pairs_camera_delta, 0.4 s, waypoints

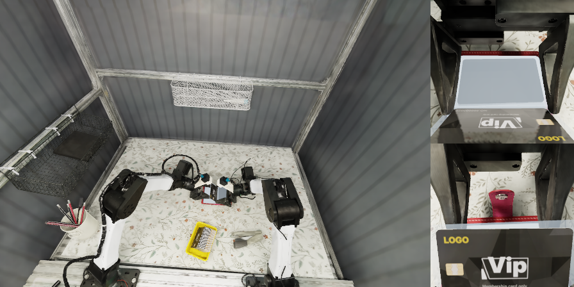R 17 261 895, -90 26 36, 7 -71 70, 85. L -32 247 886, 86 41 32, -7 70 -71, 60. Camera 843, 3 -70 -71

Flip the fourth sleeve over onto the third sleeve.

R: position x=+1 y=+0 z=+0 rotation rx=-0.1 ry=+0.4 rz=-0.1 grip=+11 | L: position x=-1 y=+2 z=+1 rotation rx=-0.1 ry=-0.7 rz=-0.1 grip=-1
